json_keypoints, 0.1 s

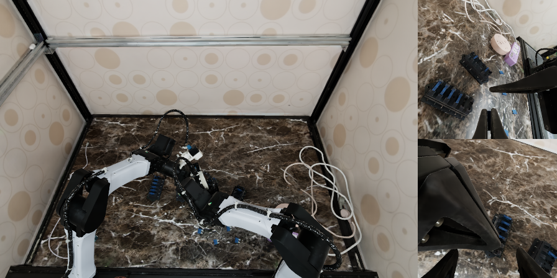R 313 -51 117, 74 6 -67, 21 -97 14, 69. L 336 -44 125, -20 -87 -45, -82 -11 56, 4. Camera -100 -74 929, 62 -1 -79, -2 -100 -1
{"right": {"points": [224.5, -58.8, 198.4, 303.4, -8.1, 111.3, 322.1, -94.3, 123.6]}, "left": {"points": [359.1, 60.0, 179.5, 325.7, -45.7, 131.9, 345.5, -43.0, 118.3]}}

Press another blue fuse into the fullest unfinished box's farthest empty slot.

{"right": {"points": [228.2, -83.4, 205.8, 297.4, -31.5, 111.2, 316.7, -119.3, 120.3]}, "left": {"points": [354.1, 70.6, 186.9, 322.3, -33.7, 135.7, 339.3, -31.9, 125.3]}}
